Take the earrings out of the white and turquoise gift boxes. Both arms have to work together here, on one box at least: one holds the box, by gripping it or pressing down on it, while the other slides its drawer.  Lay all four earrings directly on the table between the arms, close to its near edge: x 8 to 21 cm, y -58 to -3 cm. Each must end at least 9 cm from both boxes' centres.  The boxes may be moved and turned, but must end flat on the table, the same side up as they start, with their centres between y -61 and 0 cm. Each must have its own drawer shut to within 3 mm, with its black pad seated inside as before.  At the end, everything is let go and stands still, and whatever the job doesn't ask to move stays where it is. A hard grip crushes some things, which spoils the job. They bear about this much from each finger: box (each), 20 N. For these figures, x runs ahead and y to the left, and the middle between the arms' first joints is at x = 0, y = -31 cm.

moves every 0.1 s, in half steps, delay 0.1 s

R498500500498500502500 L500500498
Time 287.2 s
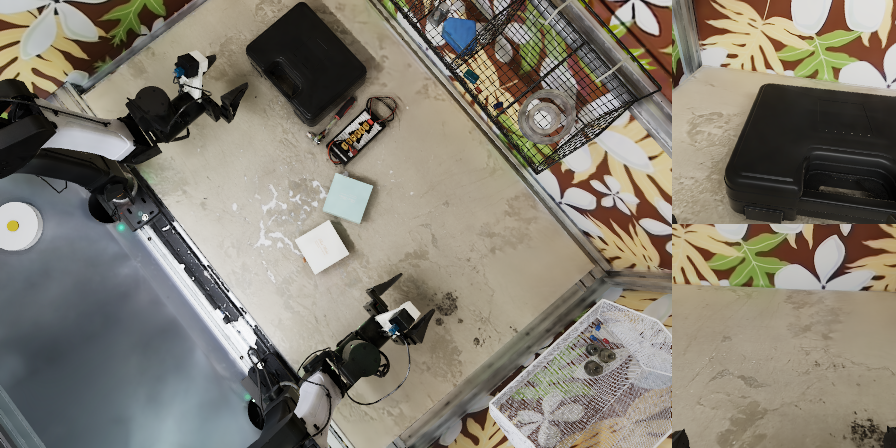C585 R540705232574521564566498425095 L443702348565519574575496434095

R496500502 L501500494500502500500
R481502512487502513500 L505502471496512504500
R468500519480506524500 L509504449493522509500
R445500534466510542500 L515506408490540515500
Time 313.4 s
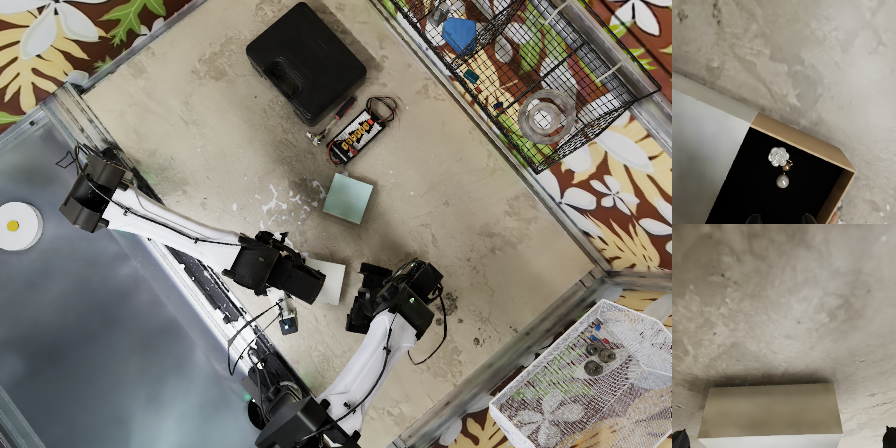C585 R510719230466594507476499403094 L473717236506597478403500476021

hold
L500504500
L500510498
L501528494
L503546492500502500500
L503558490
L499560488
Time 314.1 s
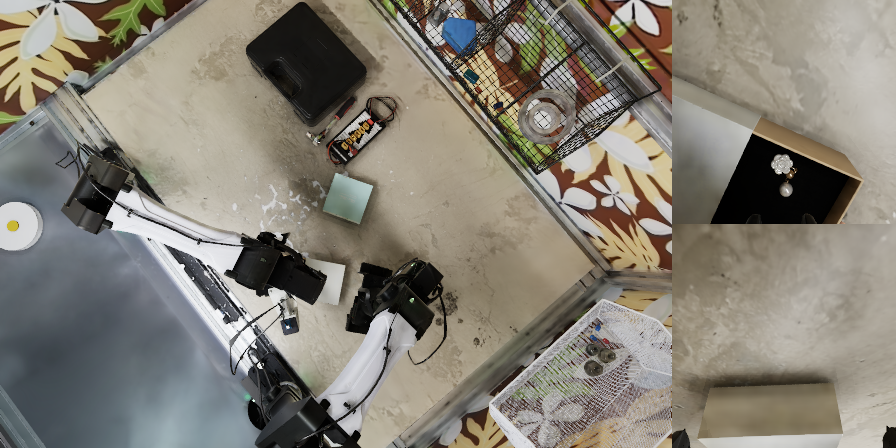C585 R510719230466594507476499403094 L473721236505598478403500476021

L499542490
L501526490
L501514492
L499512494
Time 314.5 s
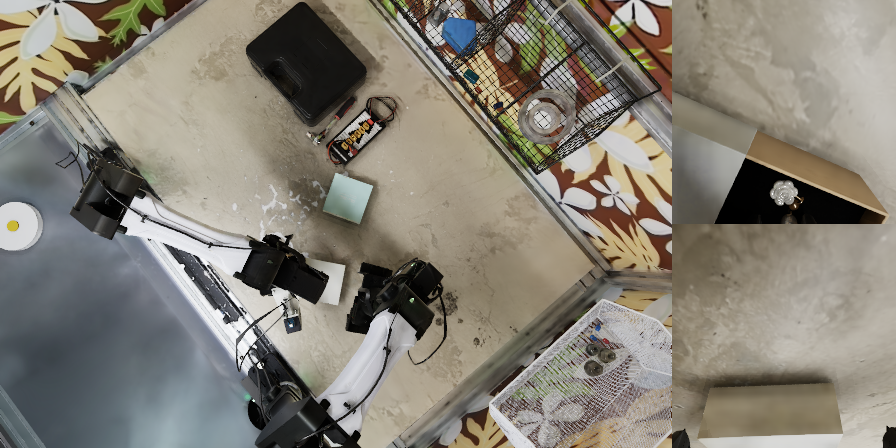C585 R510719230466594507476499403094 L474725235505598478403500476021

L496512496
L494514497
L494512497
L496508496
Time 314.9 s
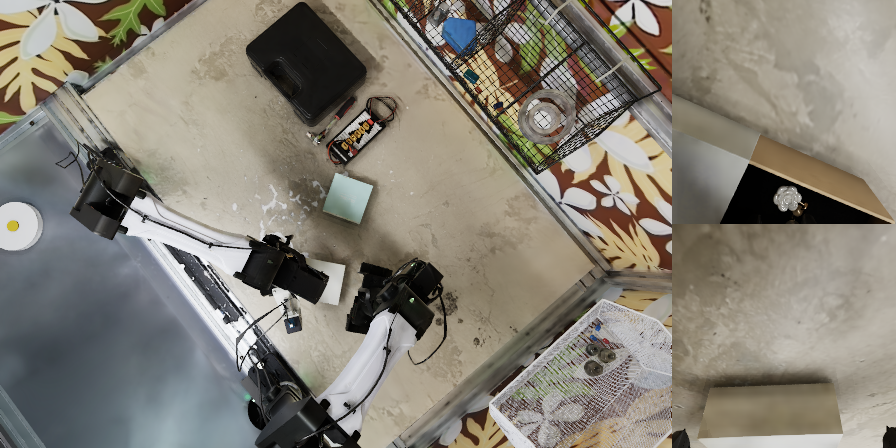C585 R510719230466594507476499403094 L474726235505597478403500476021

L498504498
L500500500
hold
L500500502502500500495
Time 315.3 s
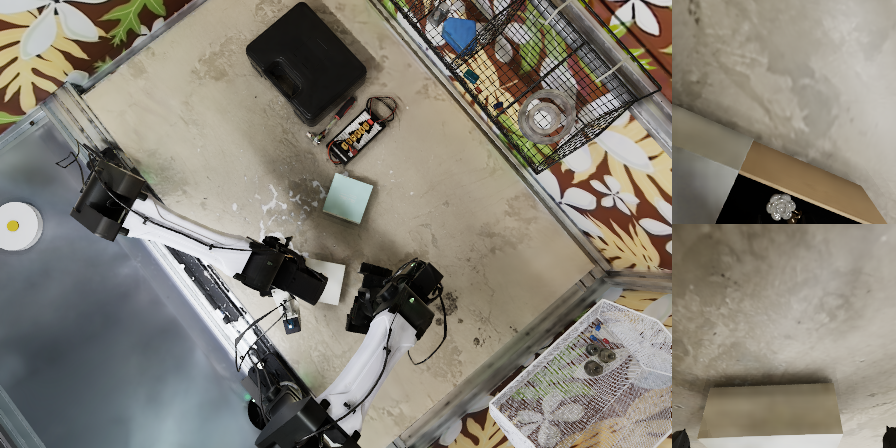C585 R510719230466594507476499403094 L473726235505597478403500476021

L500500502502500500495
L500500502500500500494
L500502502502500500494
L500498502502500500494
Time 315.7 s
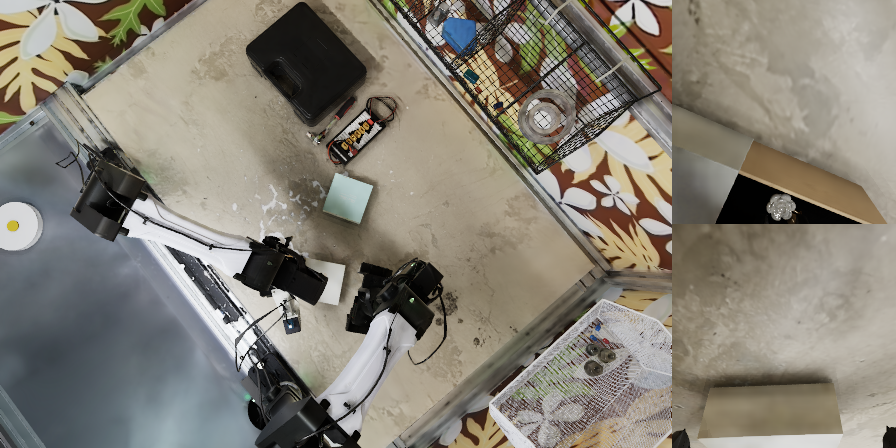C585 R510719230466594507476499403094 L473726235505597478403500476014

L500494502502500500495
L499474506500500500495
L497454512502500500495
L491424525502494500495
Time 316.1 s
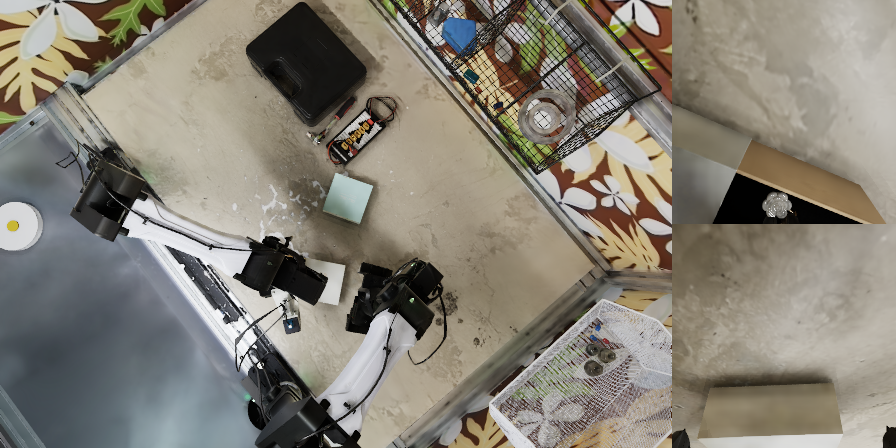C585 R510719230466594507476499403094 L473726235504598479403499476007

L488394535504488498495
L467386566510468499507
L453386593516448498500
L430424622523428506500
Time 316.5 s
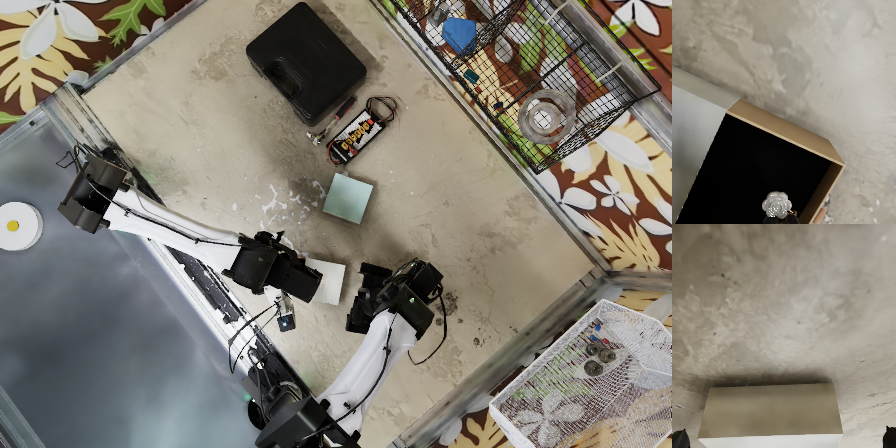C585 R510719230466594507476499403094 L469714240505598482405499467007

L410464640530416513500
L413518630528418517500
L427550614526424515500
L456566579519442508500
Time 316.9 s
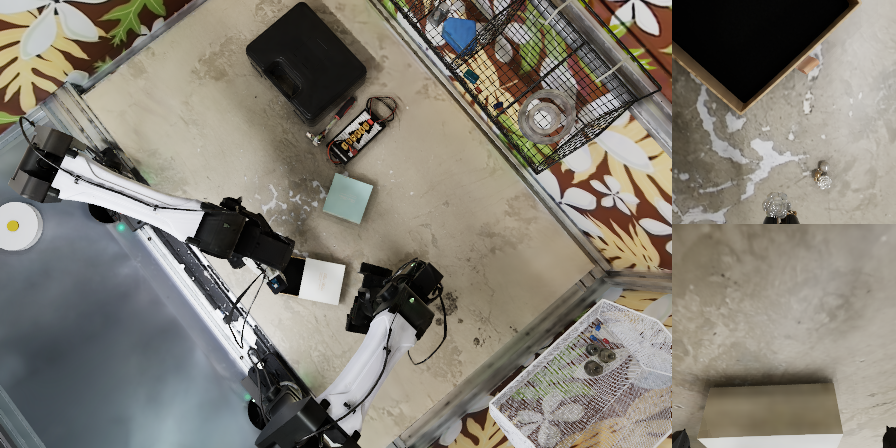C585 R510719230466594507476499403094 L454716260498600497424496435007

L483570552512460499500
L509554525505476489500
L520544514503486488500
L523530508501490490500
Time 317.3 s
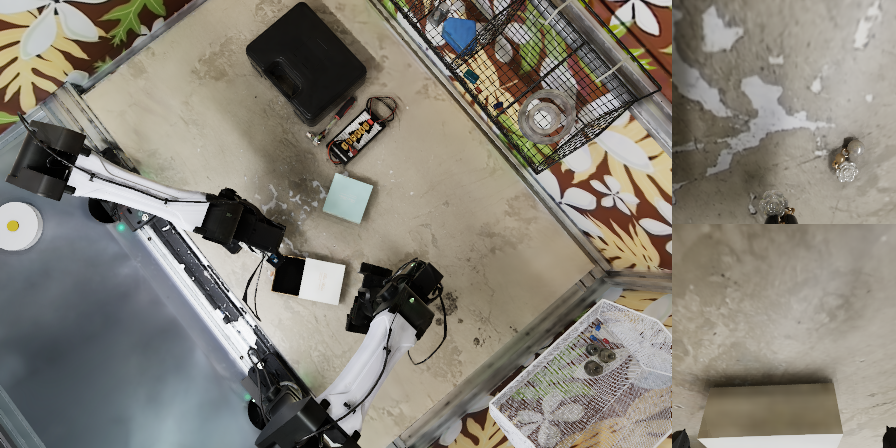C585 R510719230466594507476499403094 L449727265495600501435498424006

L521522506501494492500
L515512508501494494500
L511504511504494496500
L507502511504496496500
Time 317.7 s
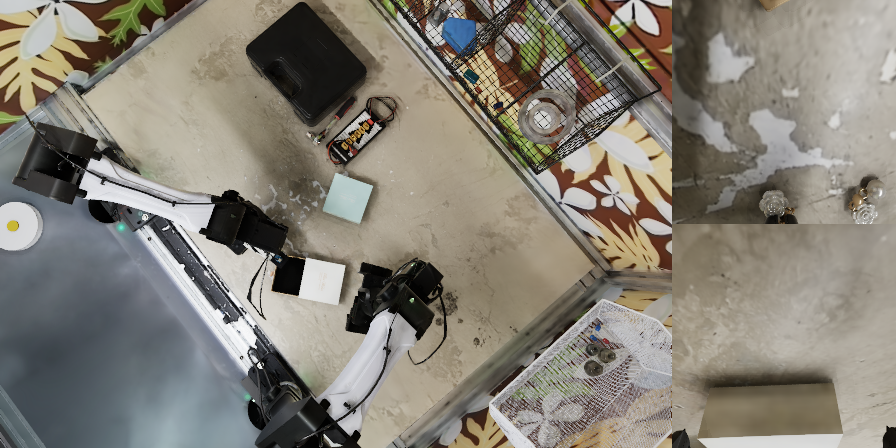C585 R510719230466594507476499403094 L451730265498600500435499424006

L505500512504496498500
L503500512
L503498512
L503498510
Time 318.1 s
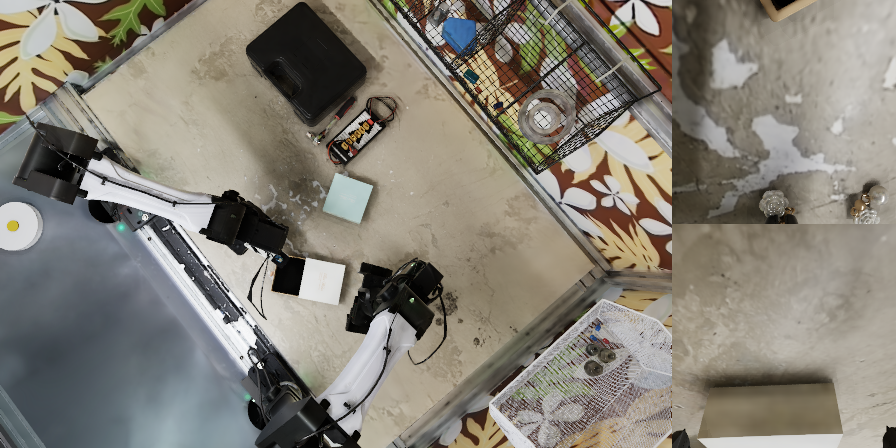C585 R510719230466594507476499403094 L451730265498600500435499424006

L503498510
L501498506
hold
hold
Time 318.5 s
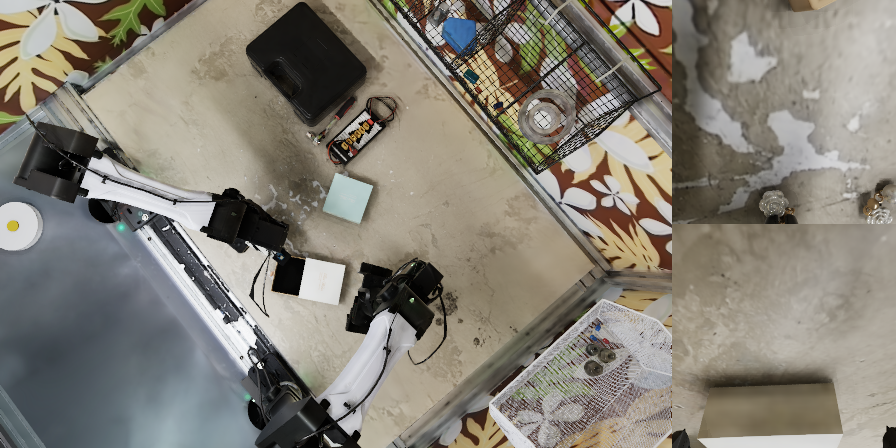C585 R510719230466594507476499403094 L452730266498600501437500423006

hold
L500498500500500500515
L500498500500500500515
L500492500500500500509
L500486498
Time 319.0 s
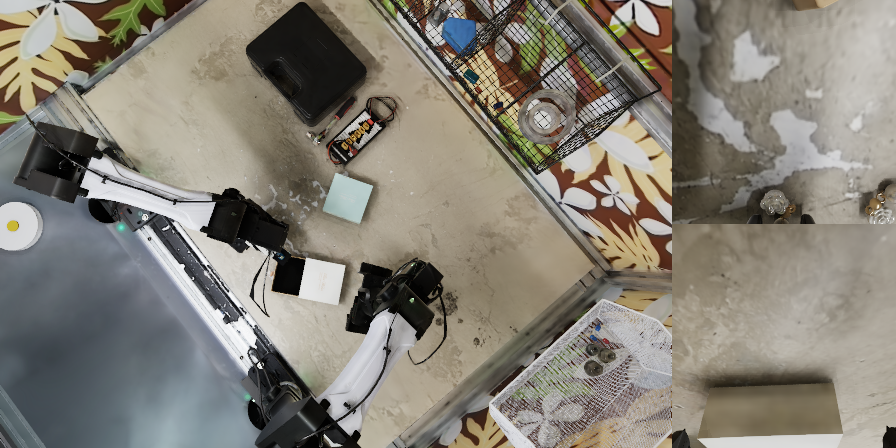C585 R510719230466594507476499403094 L452730266498600502437500423020

L503468488495494494500
L506450479493490491500
L515438450483474474500
L524434425474458459500
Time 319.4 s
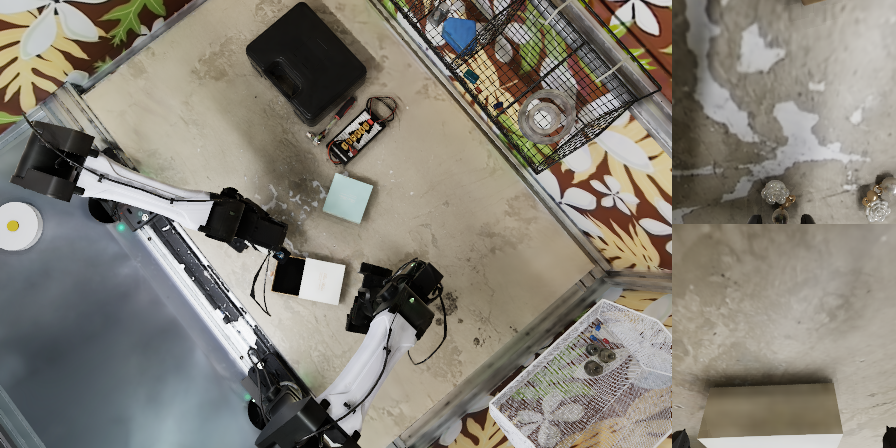C585 R510719230466594507476499403094 L451728266500600501440501420020

L530444398470444445500
L535456388467434437500
L544464397471434439500
L553464412475436438500
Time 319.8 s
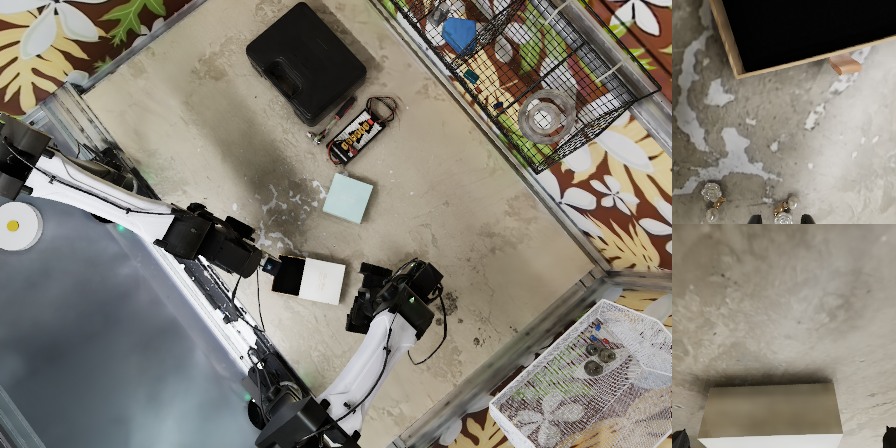C585 R510719230466594507476499403094 L451722252522597494459504409020

L554462442481450452500
L547464465484464463500
L537470484487476475500
L525478491492486483500
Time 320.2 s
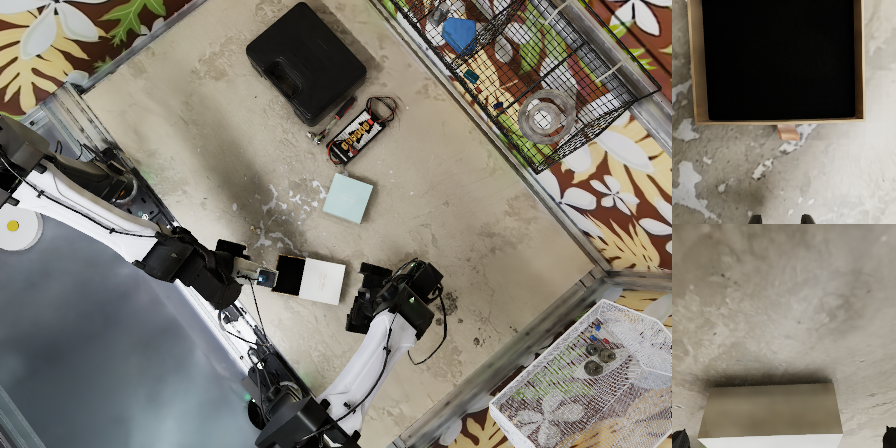C585 R510719230466594507476499403094 L455720243542590495481503402020

L517482492495492486500
L513482493495496490500
L513484493495498490500
L511484493497500490500
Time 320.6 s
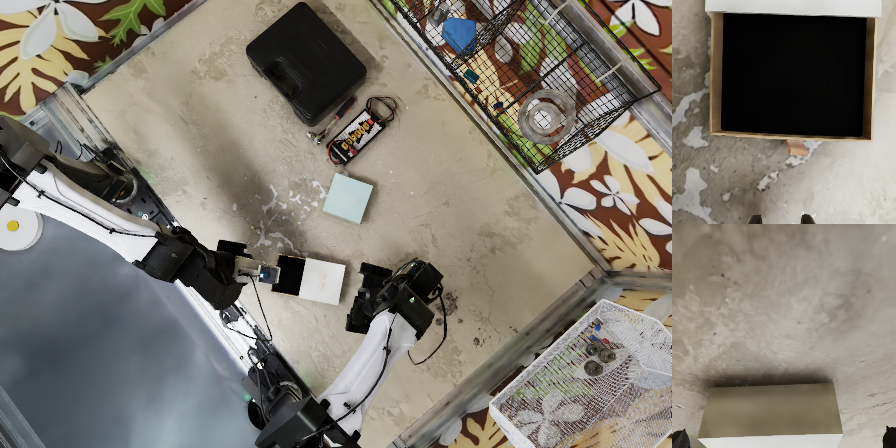C585 R510719230466594507476499403094 L456719243544590496484503401020

L511484493497500492500
L507486493497502494500
L504490496
L502494496
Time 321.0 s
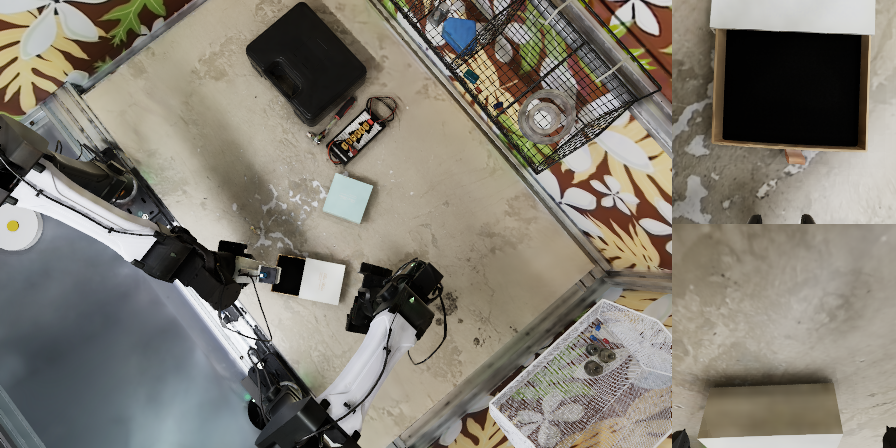C585 R510719230466594507476499403094 L458718243547588495485502401020

L500498496
L500500498
hold
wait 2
R498504500500500500460 L500508498
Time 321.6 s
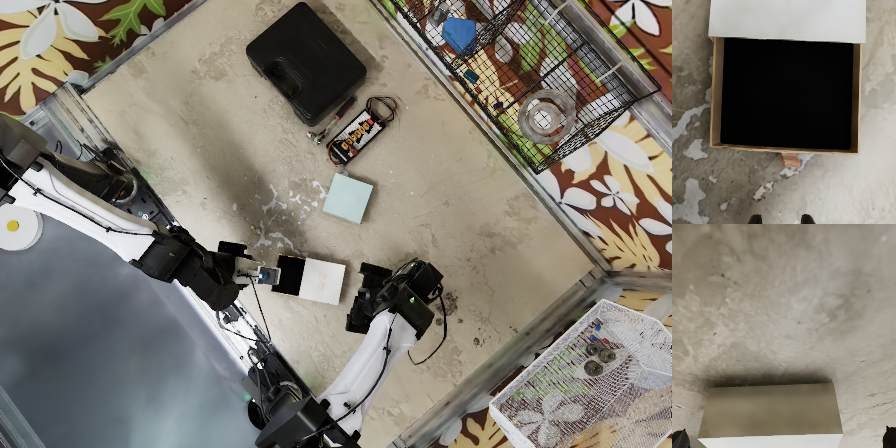C585 R510719230466594507476499403094 L458717243548588494485502401020

R498510502500500500460 L502514498500502504500
R493530509500496500464 L509540491503504514500
R488550515500492500485 L516564484504506522500
R476554517498492500492 L530568479504506522500
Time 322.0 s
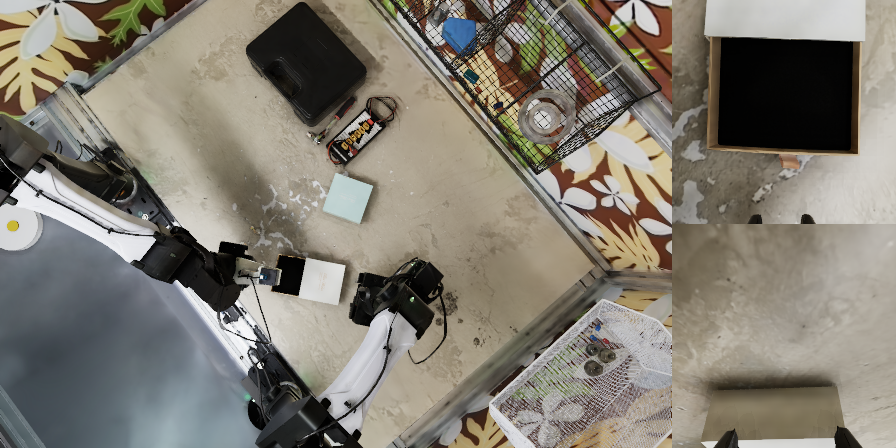C585 R510721231467594507477499403041 L459720241545589495483503401020

R469546515498494500500 L541556484502504518500
R471528513 L555528486499502510500
R475518511 L563514485497502506500
R483512506 L565510485498502504500
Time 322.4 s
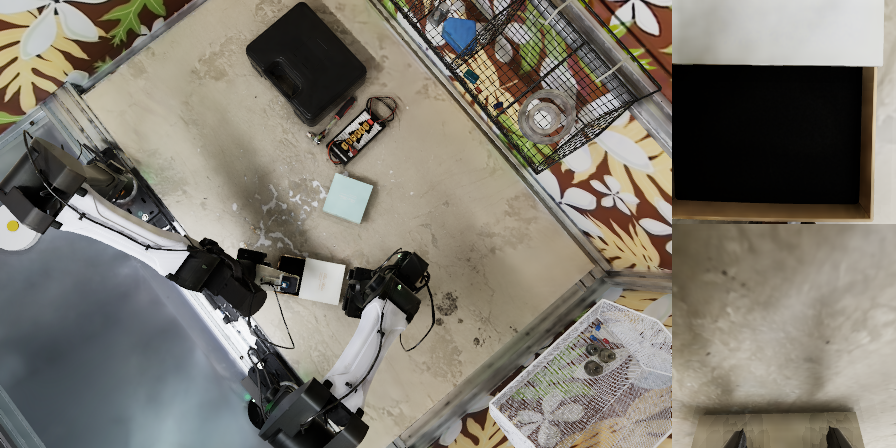C585 R505726233466594505481498402040 L467726239541591495482503402020

R488508503 L561512490501502506500
R492504503 L555516492501502508500
R492502501 L550516495501502510500
R492502499 L540518496501502510500
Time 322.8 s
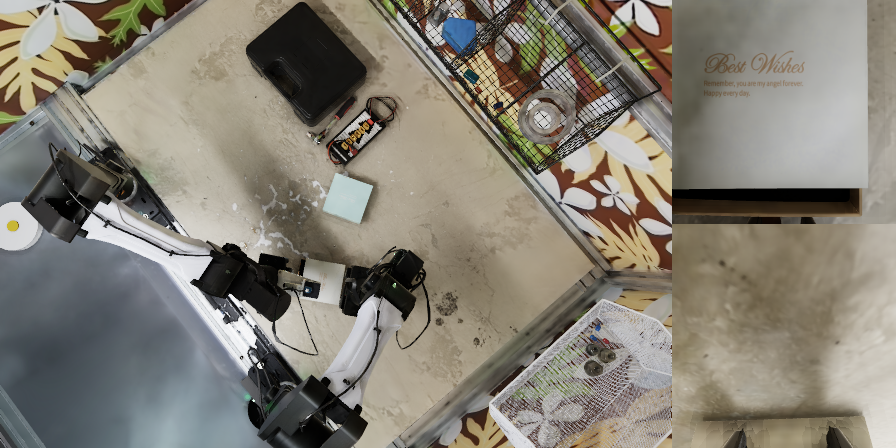C585 R505727233467594505480498402040 L477725236542590494482502402020

R492502499 L530520497501502510500
R488500499 L522518498501502508500
R488498499 L522514498
R490494499 L516510498
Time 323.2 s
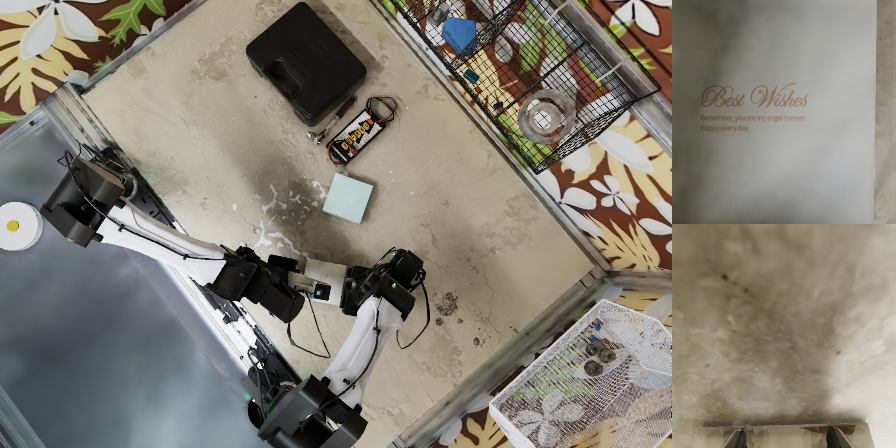C585 R505728233468595505480498402040 L480726236537593496481503402020

R494492499 L510508499
R506474495 L490498503
R519456494 L471486507
R531428493 L457454513496498496500
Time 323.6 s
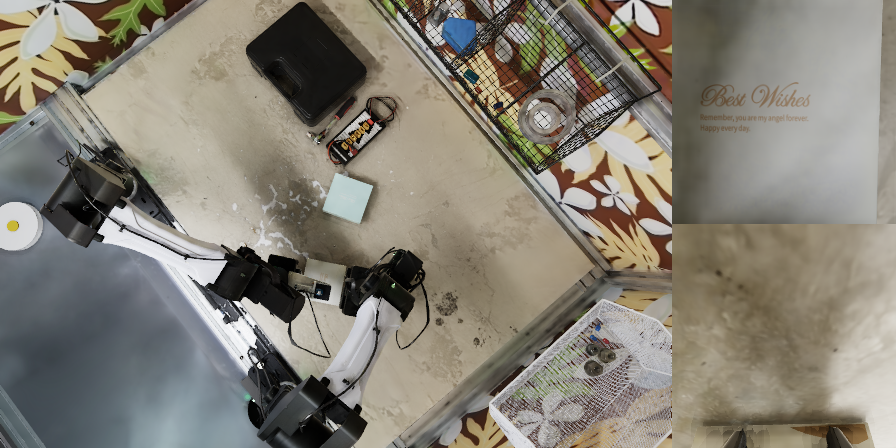C585 R504726233466594504480497402040 L478727237537593496481503402020

R546408495 L457416513495498494500
R539422492 L471418509495498494500
R525442487 L475446509
R510470485 L479488512503496506500
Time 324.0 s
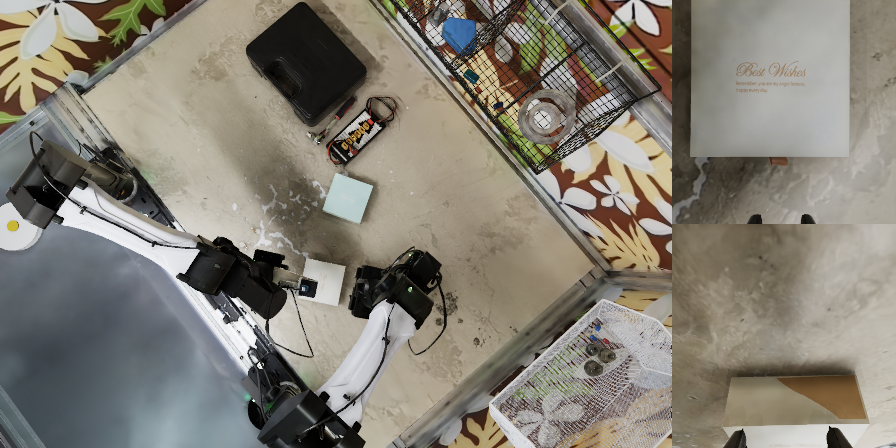C585 R510717234466594506478499402040 L474714238542590492480501402020

R511482489 L481510510505496508500
R515486494 L487510507503496506500
R518486500503498494500 L489508507503496506500
R518486502503498494500 L491508507503496506500
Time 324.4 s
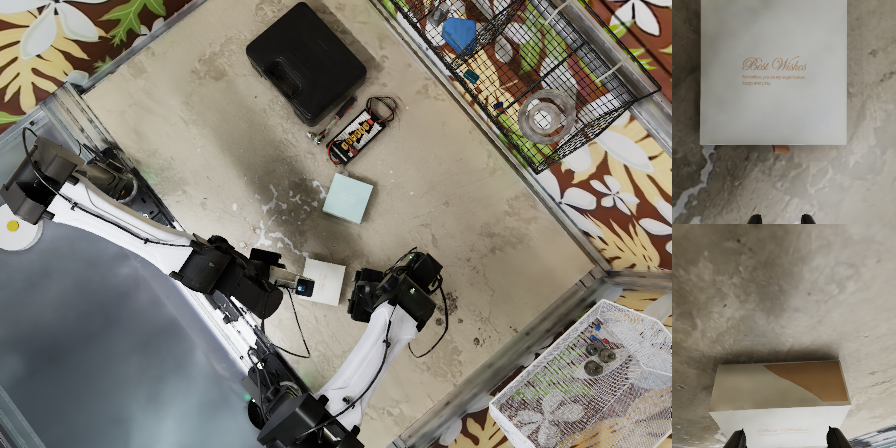C585 R508715232464593504479496402040 L473713238541591493480501402020

R520488502503498494500 L491510507503496506500
R518488500503498494500 L492508505
R514492499 L494506503
R506496497 L496506502
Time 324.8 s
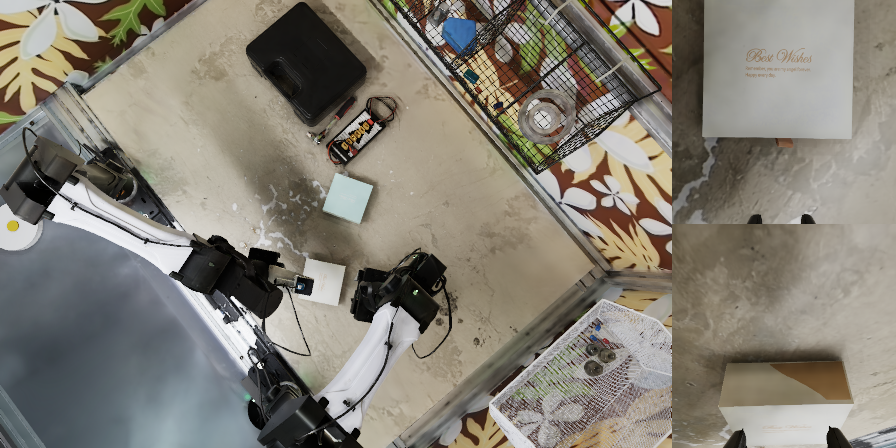C585 R510714232465594506480499402040 L472714239540592494482502402020

L498504500
hold
hold
hold
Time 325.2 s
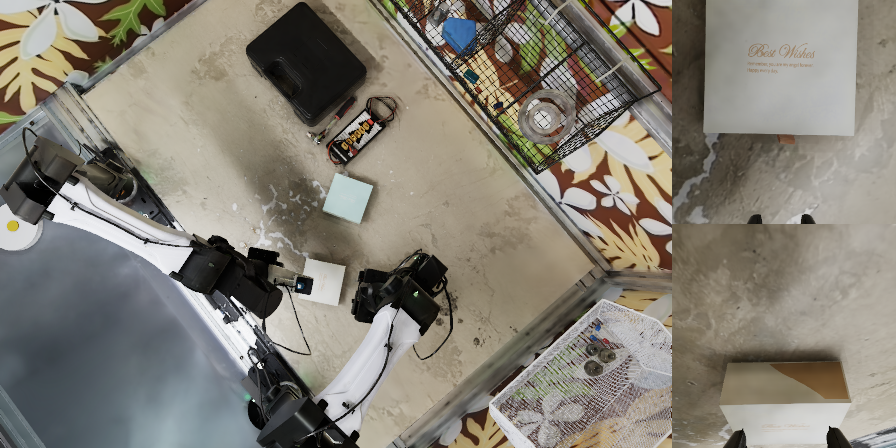C585 R510713232466594506480499402040 L472714239539592494482502402020

hold
R500500502500498498540 L500502502500502498500
R500500504500498498540 L498502504
R497500514499486486536 L490498521499508492500
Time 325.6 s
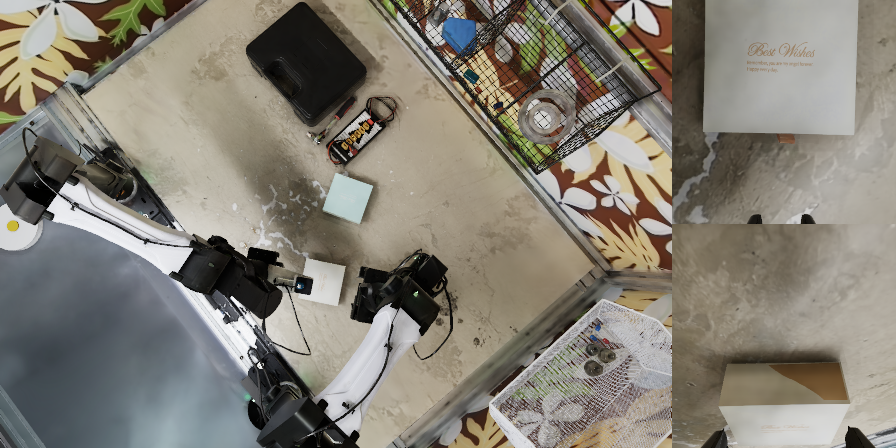C585 R511713232466594505480498402079 L471715240539592495482502402020

R497502524498476476515 L488488535496514484500
R490502543500456458508 L478474561491526471500
R494502559502442443500 L482454578484534459500
R499502568507432431500 L481446586479542452500
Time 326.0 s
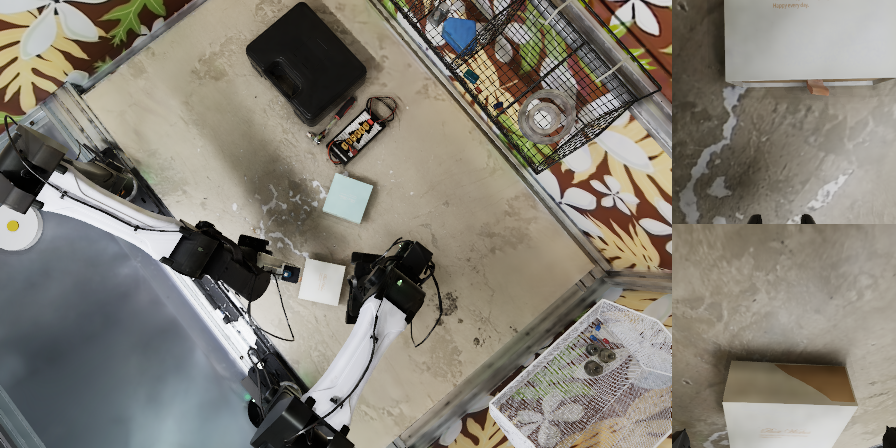C585 R507713237481598499500499400094 L463717251542591493475503403020

R505506570512430424500 L484442582476550446500
R507510570520430423500 L485444572476554444500
R509510571526430423500 L483446564476558446500
R514504581536428426500 L490448541479554452500
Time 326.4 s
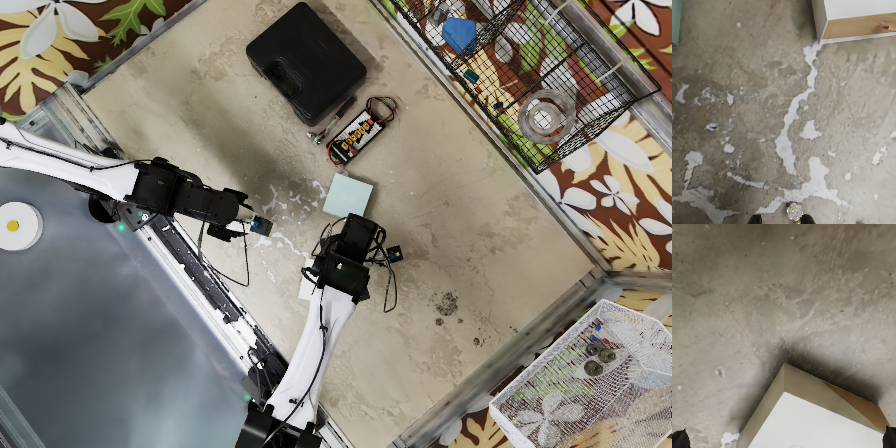C585 R503714246514599505538499407094 L456714270556580478463500407020

R514498591545426427500 L492450521482550458500
R513492603555426432500 L499458494487544467500
R508486612562424435500 L502464482489534475500
R504480616570426442500 L506468477494526479500
